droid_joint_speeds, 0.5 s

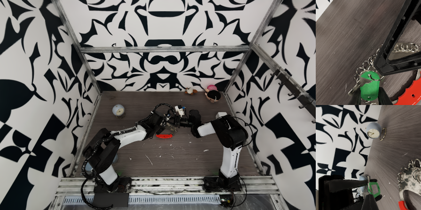R joints 23 116 47 55 -53 61, 360 -9 125, 23 96 -13, 26 -19 -95, 1. L joints -42 96 56 -5 -12 17, 348 40 108, 64 -29 -71, -68 -65 -34, 20. Camera -116 62 885, 62 -1 -78, -1 -100 1

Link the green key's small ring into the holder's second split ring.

[0.00, 0.00, 0.01, -0.01, 0.00, 0.00, 1.00, 0.18, 0.04, 0.07, -0.03, 0.37, 0.63, 0.90]
